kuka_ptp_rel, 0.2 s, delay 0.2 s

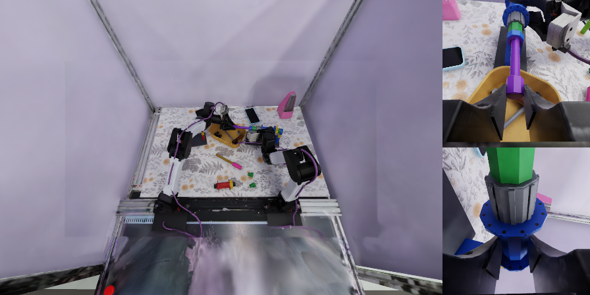R joints 16 99 35 48 20 -84, 443 -273 124, 96 -8 -26, 26 -3 97, 34. L joints -21 141 109 4 74 18, 469 -52 128, -13 -98 -12, -99 11 13, 25. Camera -174 11 958, 51 2 -86, 1 -100 -2

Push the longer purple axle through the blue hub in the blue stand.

R: GRIP(0.0)
L: PTP_REL {A1 -0.44, A2 0.38, A3 0.43, A4 0.52, A5 -0.39, A6 -0.61}
L: GRIP(0.0)
